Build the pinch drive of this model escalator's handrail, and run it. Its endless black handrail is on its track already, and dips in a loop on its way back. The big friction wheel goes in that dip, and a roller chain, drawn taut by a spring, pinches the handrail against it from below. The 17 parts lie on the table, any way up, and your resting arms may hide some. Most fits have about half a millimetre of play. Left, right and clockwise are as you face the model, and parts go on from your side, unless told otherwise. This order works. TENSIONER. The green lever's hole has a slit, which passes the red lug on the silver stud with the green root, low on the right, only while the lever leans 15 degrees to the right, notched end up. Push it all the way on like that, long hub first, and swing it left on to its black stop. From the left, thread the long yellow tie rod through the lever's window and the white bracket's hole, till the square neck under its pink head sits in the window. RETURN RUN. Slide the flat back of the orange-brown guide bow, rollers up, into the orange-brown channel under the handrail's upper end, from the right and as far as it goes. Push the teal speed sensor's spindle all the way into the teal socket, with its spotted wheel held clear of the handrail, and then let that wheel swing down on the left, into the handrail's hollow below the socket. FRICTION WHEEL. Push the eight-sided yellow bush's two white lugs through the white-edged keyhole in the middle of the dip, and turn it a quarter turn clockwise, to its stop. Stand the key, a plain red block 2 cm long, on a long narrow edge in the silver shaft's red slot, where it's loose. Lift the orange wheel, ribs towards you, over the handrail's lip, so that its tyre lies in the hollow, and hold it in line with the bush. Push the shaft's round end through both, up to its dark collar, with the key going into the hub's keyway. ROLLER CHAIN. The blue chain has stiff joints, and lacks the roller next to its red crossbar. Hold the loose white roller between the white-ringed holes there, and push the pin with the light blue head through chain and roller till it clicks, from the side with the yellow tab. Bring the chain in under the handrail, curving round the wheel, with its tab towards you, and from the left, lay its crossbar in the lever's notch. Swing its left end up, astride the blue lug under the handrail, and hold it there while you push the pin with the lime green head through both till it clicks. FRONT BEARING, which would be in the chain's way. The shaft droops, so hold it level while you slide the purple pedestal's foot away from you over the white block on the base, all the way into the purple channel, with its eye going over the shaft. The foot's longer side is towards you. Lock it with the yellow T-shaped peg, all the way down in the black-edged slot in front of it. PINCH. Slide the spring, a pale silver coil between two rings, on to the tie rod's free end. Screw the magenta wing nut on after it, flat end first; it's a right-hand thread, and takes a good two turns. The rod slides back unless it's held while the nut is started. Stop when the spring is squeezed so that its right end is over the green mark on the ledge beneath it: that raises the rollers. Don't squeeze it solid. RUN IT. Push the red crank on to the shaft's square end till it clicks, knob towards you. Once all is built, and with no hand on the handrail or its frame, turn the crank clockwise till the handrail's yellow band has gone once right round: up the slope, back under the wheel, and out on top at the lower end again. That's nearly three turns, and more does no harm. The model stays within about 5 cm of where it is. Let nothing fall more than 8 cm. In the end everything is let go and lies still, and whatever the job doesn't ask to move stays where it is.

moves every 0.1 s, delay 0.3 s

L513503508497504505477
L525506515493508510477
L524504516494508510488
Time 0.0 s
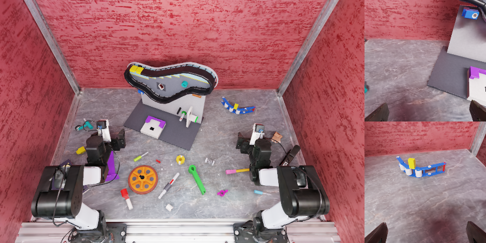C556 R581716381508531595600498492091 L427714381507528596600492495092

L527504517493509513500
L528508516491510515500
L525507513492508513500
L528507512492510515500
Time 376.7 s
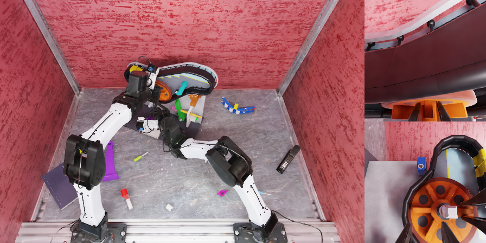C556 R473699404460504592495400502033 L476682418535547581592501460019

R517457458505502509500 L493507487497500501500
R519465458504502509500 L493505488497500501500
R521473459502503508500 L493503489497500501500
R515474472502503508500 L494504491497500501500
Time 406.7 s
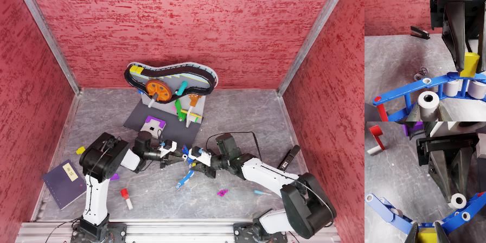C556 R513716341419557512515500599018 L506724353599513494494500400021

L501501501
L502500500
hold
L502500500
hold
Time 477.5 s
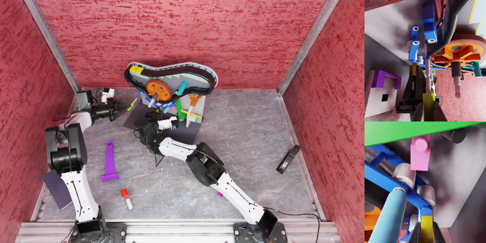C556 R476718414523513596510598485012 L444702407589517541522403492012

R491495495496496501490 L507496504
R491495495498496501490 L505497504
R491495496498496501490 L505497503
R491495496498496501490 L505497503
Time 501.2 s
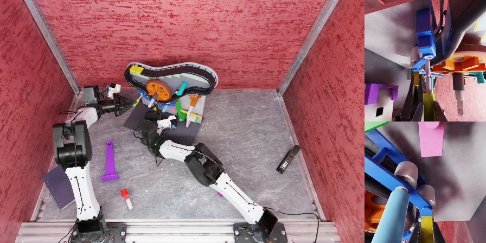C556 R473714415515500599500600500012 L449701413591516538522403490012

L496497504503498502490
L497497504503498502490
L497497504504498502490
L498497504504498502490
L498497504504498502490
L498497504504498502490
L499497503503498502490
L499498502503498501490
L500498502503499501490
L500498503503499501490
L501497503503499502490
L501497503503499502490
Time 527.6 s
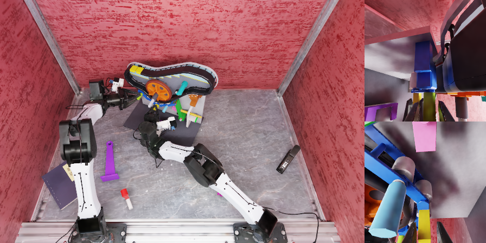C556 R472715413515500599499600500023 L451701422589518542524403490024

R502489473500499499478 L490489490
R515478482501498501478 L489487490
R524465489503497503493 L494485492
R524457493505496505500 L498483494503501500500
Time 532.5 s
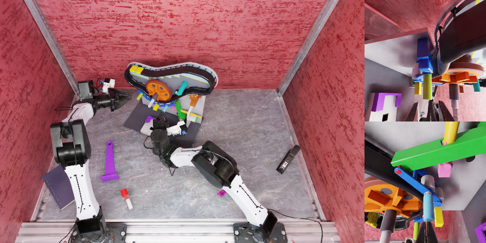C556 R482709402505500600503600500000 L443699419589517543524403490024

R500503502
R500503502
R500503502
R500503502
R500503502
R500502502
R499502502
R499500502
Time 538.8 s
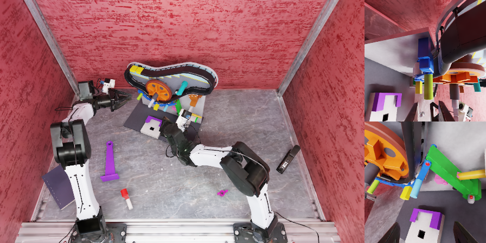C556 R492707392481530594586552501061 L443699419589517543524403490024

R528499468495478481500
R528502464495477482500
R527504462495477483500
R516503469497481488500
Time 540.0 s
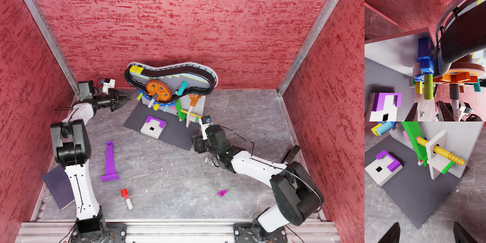C556 R522712374461557573591510540061 L443699419589517543524403490024

R512513460497480494500
R512514458497478495500
R512515456498477496500
R511515457498478497500
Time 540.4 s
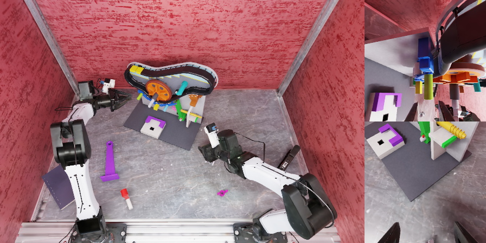C556 R529715366456562565585506552061 L443699419589517543524403490024

R509515455498476498500
R508515454499474500500
R506514457499477501500
R505513458500476503500
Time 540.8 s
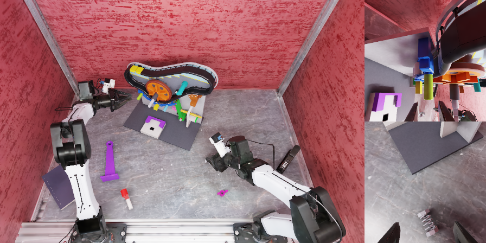C556 R537720356450567554575503566061 L443699419589517543524403490024

R505511460501474505500
R509509471503475508500
R510507480505476510500
R511504492508478512500
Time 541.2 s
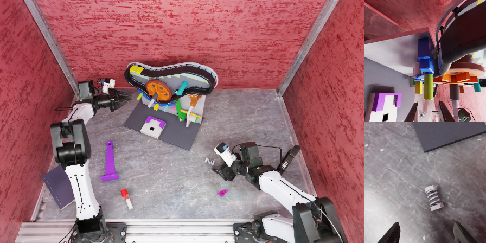C556 R543725347441568544562503578061 L443699419589517543524403490024

R510499499510480513500
R502490502511484512500
R498488505513486512500
R496491504512489512500
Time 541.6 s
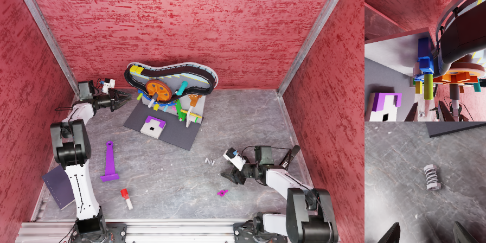C556 R552730345432564536551506586061 L443699419589517543524403490024

R497495504510491511500
R491495503508493509500
R484493502507494507500
R481493501505495505500
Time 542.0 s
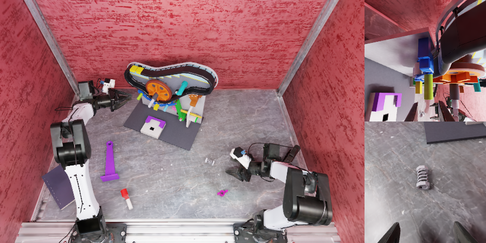C556 R556730349424554536544502590061 L443699419589517543524403490024

R479496498503495505500
R479500494499496505500
R480502492497497505500
R481502491497498505500
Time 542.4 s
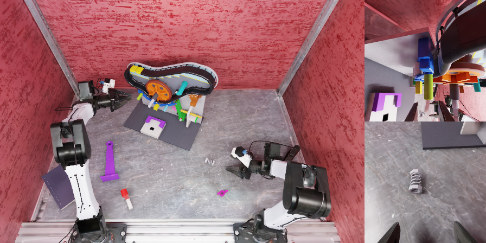C556 R556729352422550538541495591061 L443699419589517543524403490024

R485502491497498505500
R488501490497498504500
R490501490497498504500
R489500489497498504500
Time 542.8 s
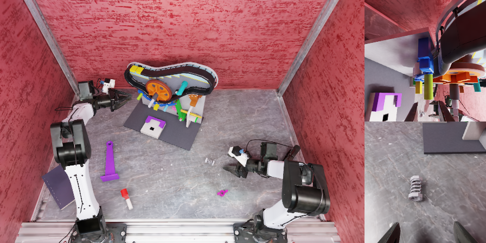C556 R553730353421548538540494591061 L443699419589517543524403490024

R489500488496498504500
R489500487496498504500
R491499489497498503500
R494497493498498502500
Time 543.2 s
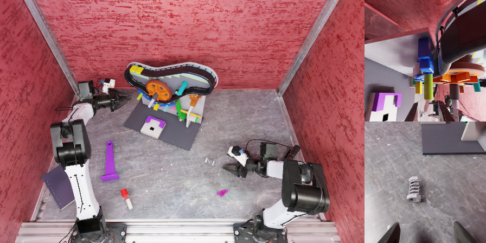C556 R553730354421547539541494591061 L443699419589517543524403490024

R497496497
R498496499
R499498500
hold
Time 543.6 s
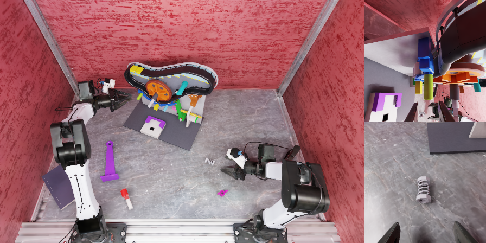C556 R551731351419547536539498592061 L443699419589517543524403490024

hold
hold
R500499502
R500499502
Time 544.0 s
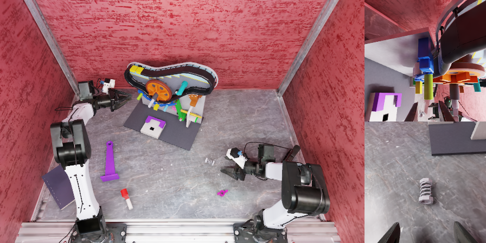C556 R550731350419547535539499592061 L443699419589517543524403490024

R501498502
R501499502
R501499502
hold
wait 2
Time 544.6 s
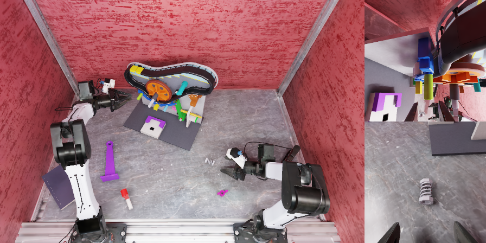C556 R550730350419547535539499592061 L443699419589517543524403490024

hold
R499502501
R497503502
R494505503
R492507503
R490512503499501500500
R489516503
R489518503498503500500
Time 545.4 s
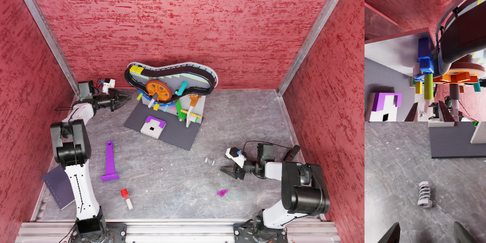C556 R549730351418546535537496593061 L443699419589517543524403490024

R489518504498503499500
R494514504499504499500
R495512505499504499500
R495512504499504499500
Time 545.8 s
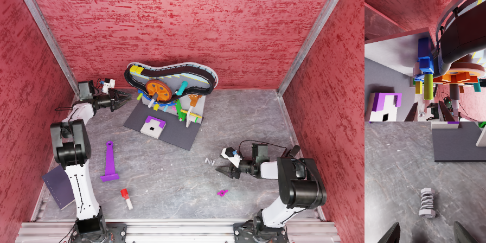C556 R545732352417544533536497593061 L443699419589517543524403490024

R494513503498503498500
R497512501497503498500
R498512501498504498500
R497512502498504498500
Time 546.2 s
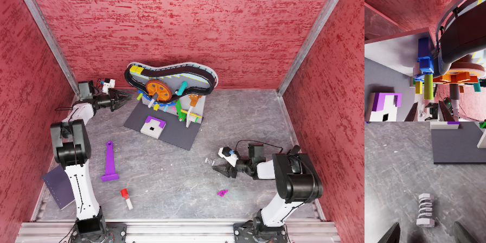C556 R542734354417544534536496593061 L443699419589517543524403490024

R495513502498503498500
R496513501497503499500
R499512501497503499500
R501510501498503499500
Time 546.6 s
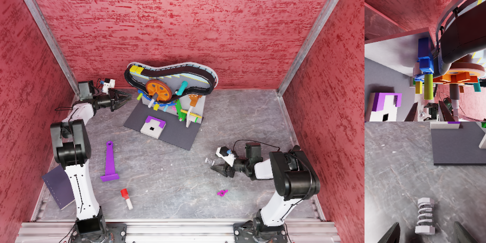C556 R540734355417544535536495593061 L443699419589517543524403490024

R502508500498503498500
R502507500499503498500
R502507499498503498500
R501507499498503498500
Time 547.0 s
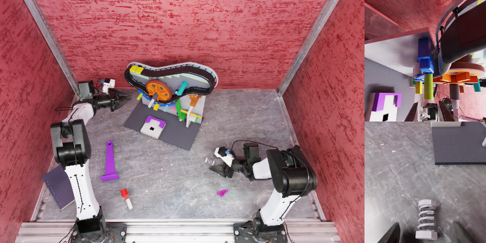C556 R539736355417544534536496593061 L443699419589517543524403490024

R501507498498502499500
R501506498
R501504498
hold
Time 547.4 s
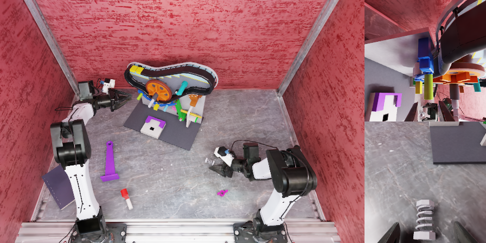C556 R539736356418545535537496593061 L443699419589517543524403490024

hold
R500500500500500500460
R500500500500500500460
R500500500500500500460
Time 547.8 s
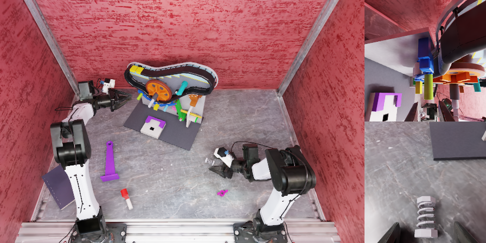C556 R539738355418546536539497592061 L443699419589517543524403490024

R500500500500500500477
R500500500500500500479
R500500500500500500479
R500500500500500500479
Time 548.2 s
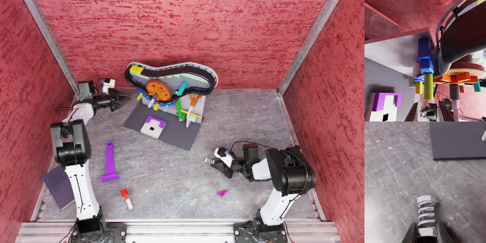C556 R539738355419546536539497592022 L443699419589517543524403490024

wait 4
R501486502 L493499487498498501476
R502472504 L486498474497496503476
R501473505 L488497474497497502492
R501464507 L488492469498494505500
R501463504 L492492466499492508500
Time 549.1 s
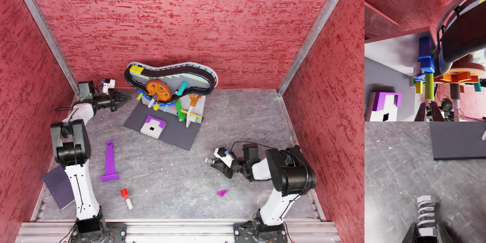C556 R539737355419546535539498592022 L443701417589518542524403492004

R502466502 L496496465498492508500
R503467514 L507504476498491509500
R505473523 L517513486497489511500
R506476528 L522519490496488511500
